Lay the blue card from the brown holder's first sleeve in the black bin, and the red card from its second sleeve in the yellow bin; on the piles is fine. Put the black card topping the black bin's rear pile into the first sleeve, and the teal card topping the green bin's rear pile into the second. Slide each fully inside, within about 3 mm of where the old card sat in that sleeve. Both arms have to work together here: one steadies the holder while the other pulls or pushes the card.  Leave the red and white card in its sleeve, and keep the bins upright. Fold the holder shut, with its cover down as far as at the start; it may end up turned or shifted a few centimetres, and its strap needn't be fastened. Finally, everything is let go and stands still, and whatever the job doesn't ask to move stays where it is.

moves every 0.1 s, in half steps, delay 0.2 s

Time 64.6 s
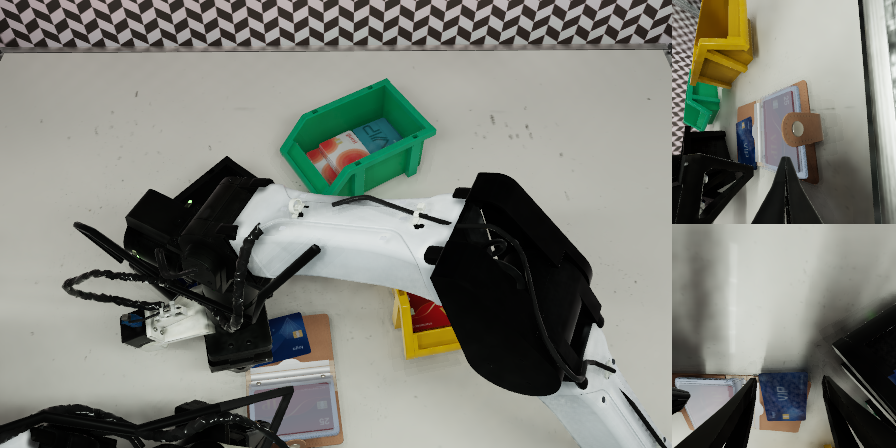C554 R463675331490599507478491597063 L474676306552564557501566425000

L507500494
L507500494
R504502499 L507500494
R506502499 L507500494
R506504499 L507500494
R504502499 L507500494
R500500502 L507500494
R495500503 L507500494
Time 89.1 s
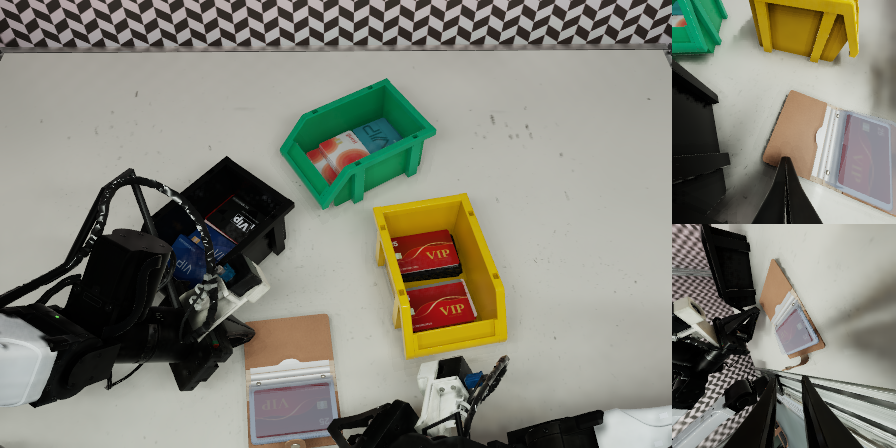C554 R494663299437561548548579463023 L469673332566568533545500411000

hold
hold
L499504496
L499504496
L499504496
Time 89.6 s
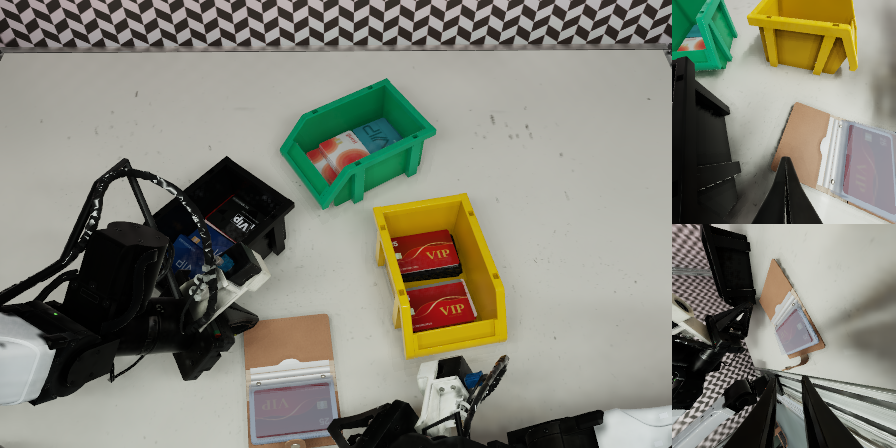C554 R494663299437561548549579463023 L470670334567565536545502411000

L499504496
L500504498
L500504498
L500504498
L500504498
L500504498
L500504498
L500504498
L500504498
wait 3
R500508500 L499512496
R499514504500502498500 L499524496498502500500
R498520507 L499532494496502501500
R494522508498504499500 L500532492
R495518505 L498524492
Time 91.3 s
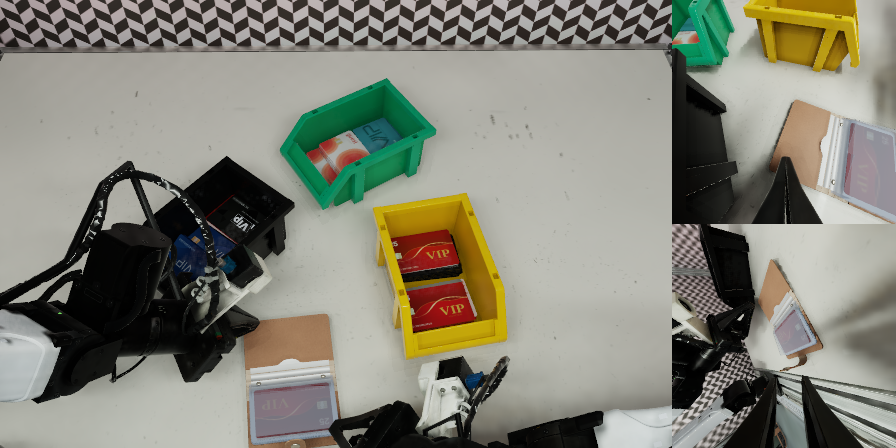C554 R494664299437561548549579463023 L470672334567566534545500411000

R494516508 L499518496
R494516510498504500500 L501514498
R494518510 L500514498
R496512507 L500516498
R497506505 L499518496
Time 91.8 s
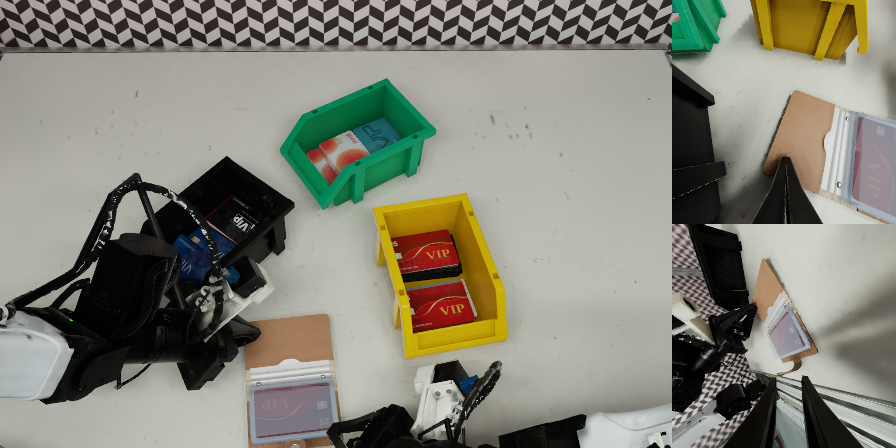C554 R494667300438563548550578463023 L470677333566567533545499411000

R497504505 L497518495
R497504505 L496514493
R499504504 L494516491
R499504504 L491516490
L491516490
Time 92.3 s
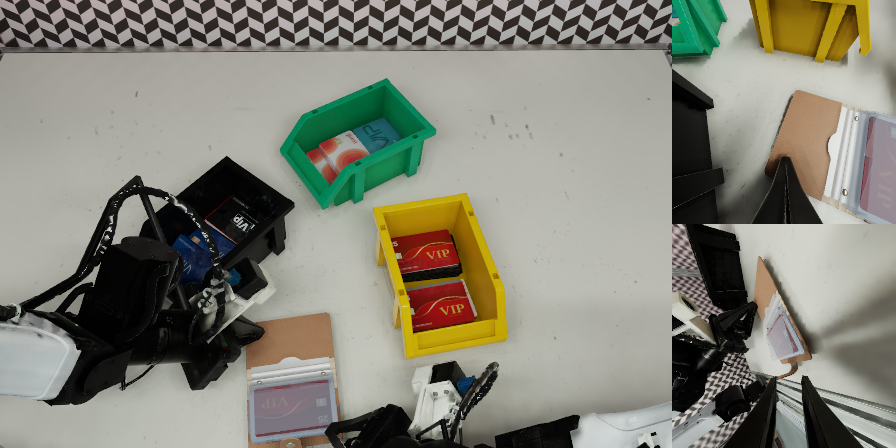C554 R493668300439563548550578462023 L471678334568565534544500410000

L491516488
L491516488
L491516490
L491516490495500503500
L491514490495500503500
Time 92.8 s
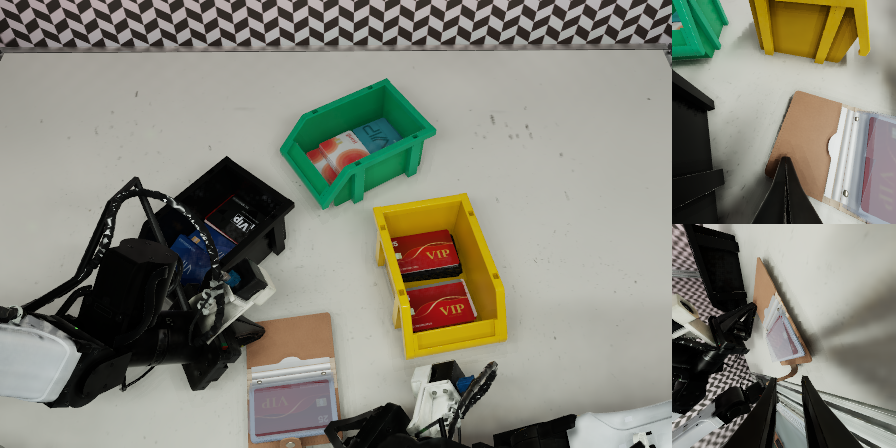C554 R493668301439563548550578462023 L471678334569564535544501410000

L491514490493500504500
L491514490493500506500
R499504502501502494500 L491514490493500506500
R495508505501504487500 L491514490493500506500
R492508510502504481500 L491514490493498504500
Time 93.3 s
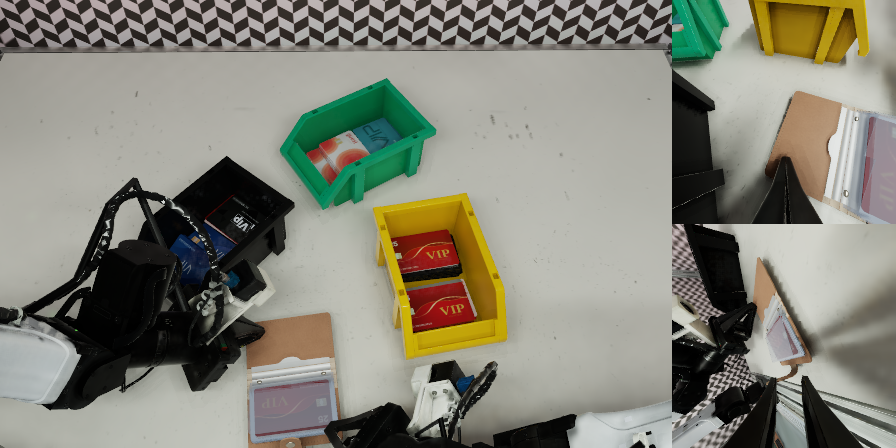C554 R493669301439563548550578462023 L471678334569563535544502410000

R488500511502506481500 L492512492495498503500
R491496513503506487500 L492512492495498503500
R495500512502504491500 L494512491495498503500
R499502515503504495500 L494512491495498503500
R496498515 L494512491495498503500
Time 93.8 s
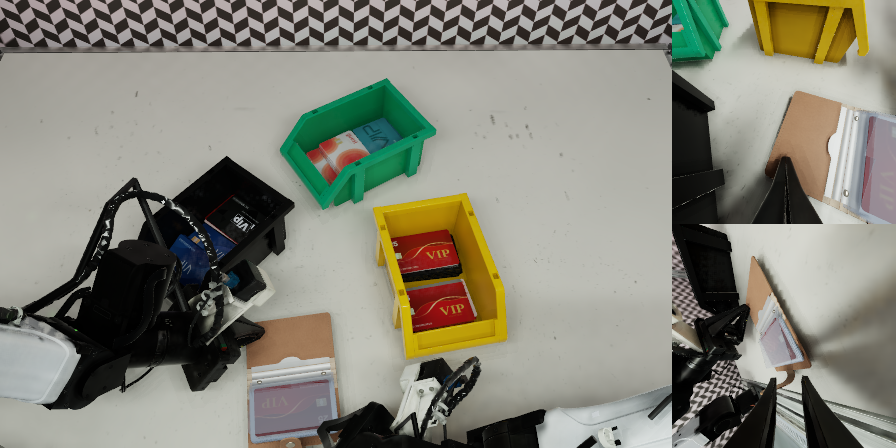C554 R492671301446568549556573461023 L471678334569563535544502410000

R494494510 L494512491495498503500
R491492504 L494512491495498503500
R490490502 L494512491495498503500
R490490502 L494512491495498503500
R490490502 L494512491495498503500
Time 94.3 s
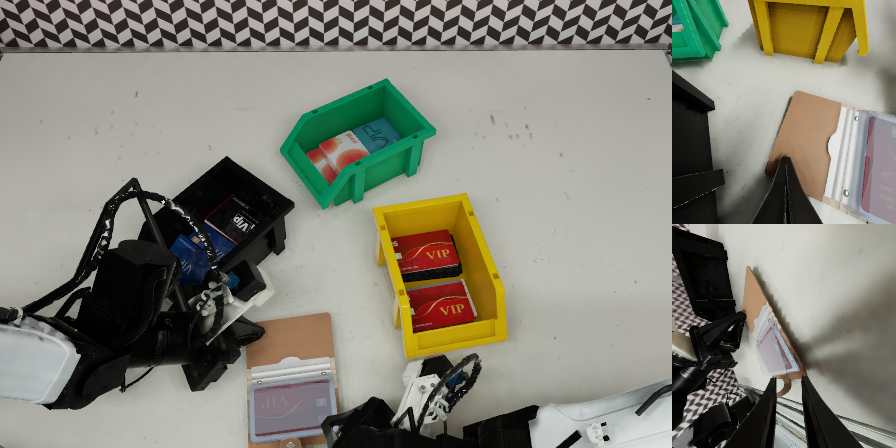C554 R492672303448569550557572460023 L471678334569563535544502410000

R492490502 L494512491495498503500
R492490502 L494512491495498503500
R492490502 L494512491495498503500
R494492501 L494512491495498503500
R498496500 L494512491495498503500
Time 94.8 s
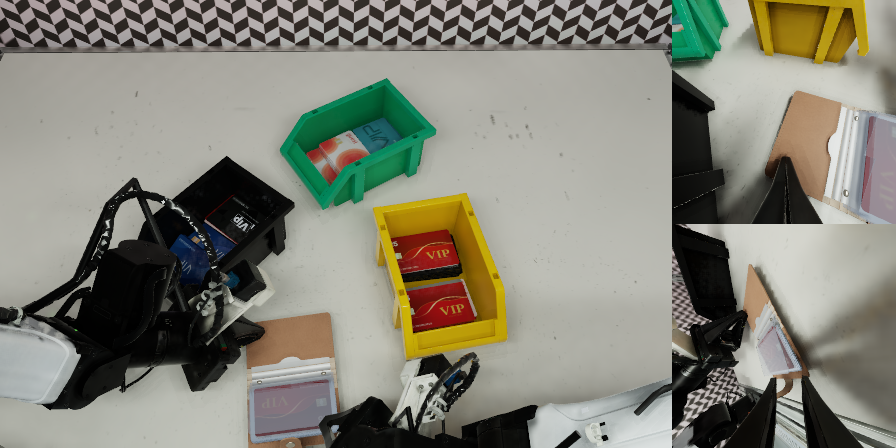C554 R492672303448569550557572461023 L471678334569563535544502410000

L494512491495498503500
L494512491495498503500
L494512491495498503500
R501498504 L494512491495498503500
R499494504 L494512491495498503500
R498496509 L494512491495498503500
R497498513 L494512491495498503500
R498502517 L494512491495498503500
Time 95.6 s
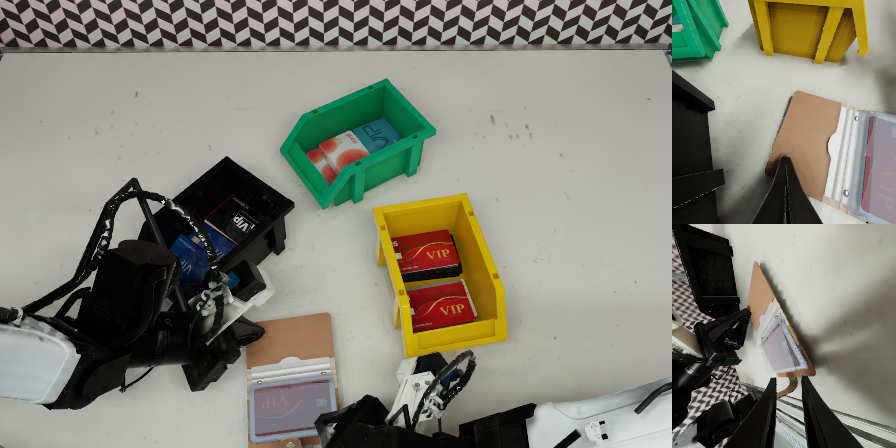C554 R491671303447568550557573461023 L471678334569563535544502410000

R496502515 L494512491495498503500
R491500513 L494512491495498503500
R486498512 L494512491495498503500
R483494508496496501500 L494512491495498503500
R483488506494496499500 L494512491495498503500
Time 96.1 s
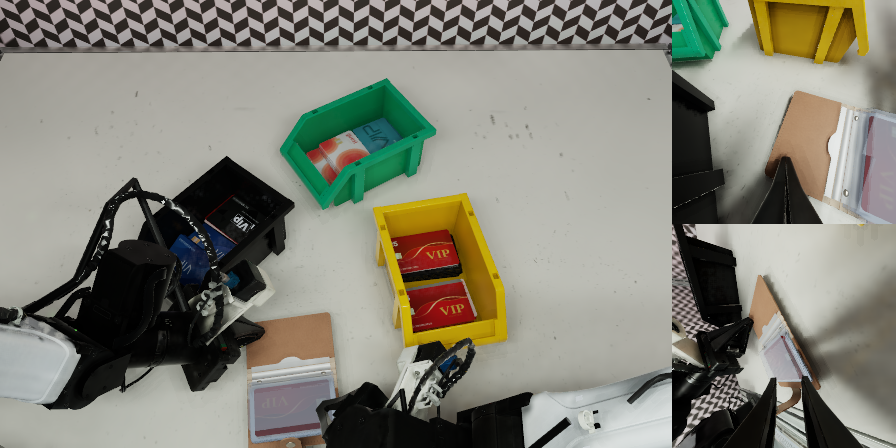C554 R491671307449569552557572461023 L471678334569563535544502410000

R480484503492494500500 L494512491495498503500
R482484500491494498500 L494512491495498503500
R489492497491494498500 L494512493495498503500
R498502492493494496500 L494512491495498503500
R504510491495496495500 L494512491495498503500
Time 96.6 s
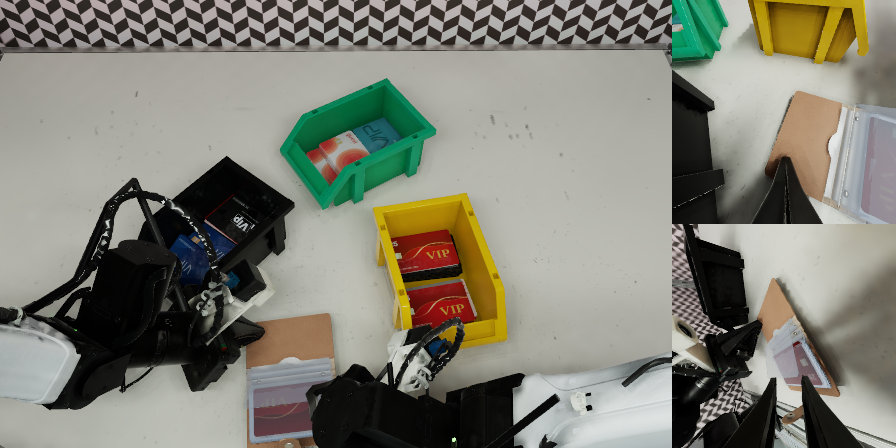C554 R488668310449569552557572460023 L471678334569563535544502410000

R504508491495496497500 L494512491495498503500
R502506491496496499500 L494512493495498503500
R501506494 L494512491495498503500
R501506494 L494512491495498503500
R501504496 L494512491495498503500
